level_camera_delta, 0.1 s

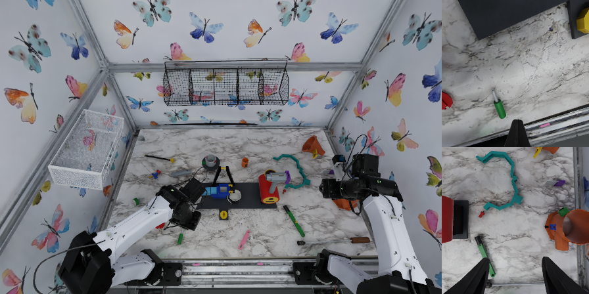R 405 690 362, 0 88 47, 100 1 0, 65. L -122 791 267, 7 100 4, 93 -5 -37, 0. Camera 881, 0 77 63, 100 0 0

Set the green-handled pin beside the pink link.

R500500500500500500499 L470519483496484507500
